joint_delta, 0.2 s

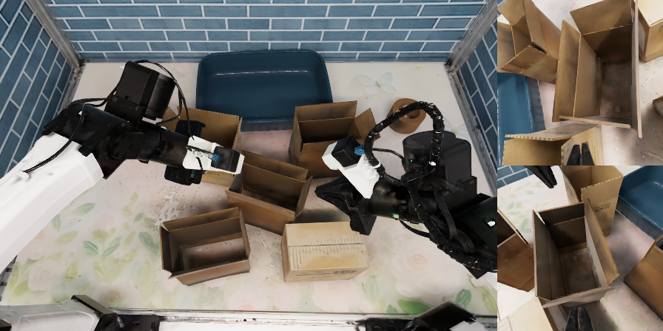R joints 25 56 45 -31 -32 -17, 224 -106 205, 35 75 -56, 86 -50 -12, 0. L joints -25 82 73 -48 32 78, 281 77 210, 18 -67 -72, -88 22 -42, 0. Camera -2 10 715, 48 3 -88, 2 -100 -2

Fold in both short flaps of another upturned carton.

R503530504478502503500 L495539508478494497500
